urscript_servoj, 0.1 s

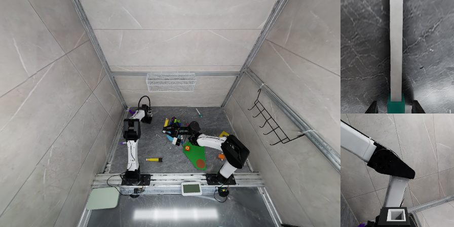R joints 43 98 53 62 -50 -65, 239 96 314, -7 98 18, 23 -16 96, 27. L joints -1 135 107 -49 3 12, 512 287 18, 22 -5 -97, -23 -97 0, 37. Camera -122 65 910, 65 -1 -76, -1 -100 0
servoj([0.7566, 1.7112, 0.9178, 1.0750, -0.8685, -1.1286]) # right
rq_move(184) # right
servoj([-0.0175, 2.3628, 1.8757, -0.8546, 0.0437, 0.2167]) # left
rq_move(157) # left

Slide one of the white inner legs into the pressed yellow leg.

rq_move(255) # right
servoj([-0.0175, 2.3628, 1.8757, -0.8546, 0.0443, 0.2158]) # left
rq_move(255) # left
